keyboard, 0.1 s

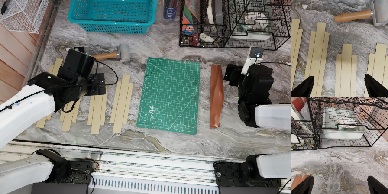R 339 639 363, 28 40 87, 96 -14 -25, 87. L -225 623 295, -9 86 50, 100 7 6, 87. Camera 721, -3 93 36, 100 4 0

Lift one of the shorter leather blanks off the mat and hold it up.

L> d14 s6 k5 e2 l1
